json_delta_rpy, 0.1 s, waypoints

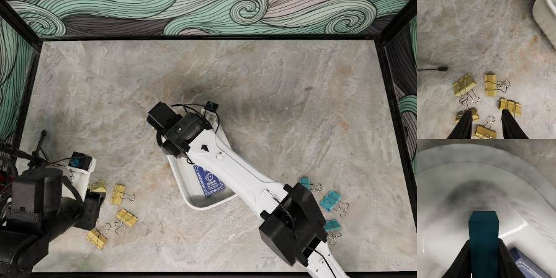R 378 21 36, 26 -14 -96, -41 -91 2, 23. L 230 263 128, 42 -10 -90, -23 -97 1, 36. Camera 166 -4 753, 30 1 -95, 0 -100 -1

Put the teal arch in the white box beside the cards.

{"right": {"position": {"x": -2.0, "y": -2.0, "z": -6.0}, "rotation": {"roll": -0.7, "pitch": -1.2, "yaw": 0.1}, "grip": 0.00}, "left": {"position": {"x": 0.4, "y": 0.0, "z": 0.1}, "rotation": {"roll": 0.3, "pitch": -0.3, "yaw": 0.3}}}
